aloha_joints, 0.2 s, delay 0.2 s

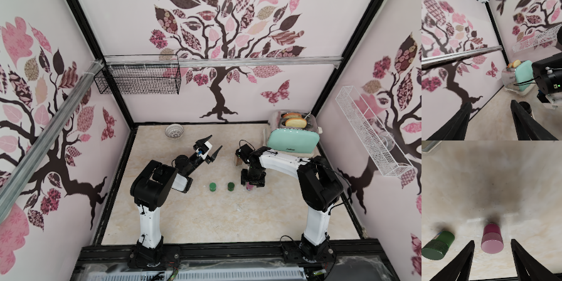R joints 32 110 74 -54 0 41, 290 -122 38, -2 0 -100, -15 -99 0, 61. L joints -21 114 43 88 26 14, 412 50 225, 62 -74 25, -65 -67 -36, 61. Camera -125 74 890, 64 -1 -77, -2 -100 -1
[-0.374, 1.995, 0.750, 1.537, 0.447, 0.239, 0.68, 0.562, 1.922, 1.292, -0.947, -0.005, 0.711, 0.67]

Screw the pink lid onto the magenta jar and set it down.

[-0.374, 1.995, 0.750, 1.537, 0.447, 0.239, 0.69, 0.545, 1.796, 1.384, -1.167, -0.004, 0.693, 0.68]
